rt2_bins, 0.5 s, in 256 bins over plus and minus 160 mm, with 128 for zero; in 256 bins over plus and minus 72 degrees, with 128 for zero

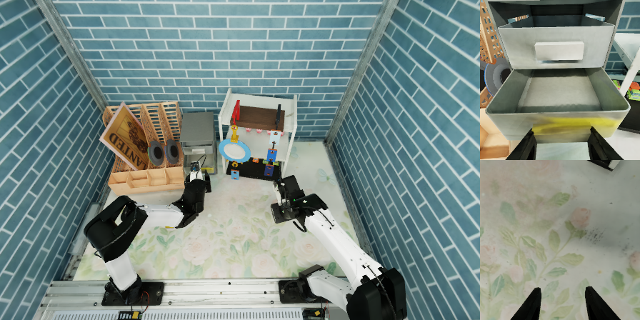R 243 -221 136, 40 10 -91, 25 -97 0, 45. L 424 100 143, 98 6 -21, 6 -100 0, 50. Camera -128 -60 894, 64 -1 -77, -1 -100 1

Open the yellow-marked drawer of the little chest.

0 128 128 128 128 128 128 133 98 126 127 129 129 129 147
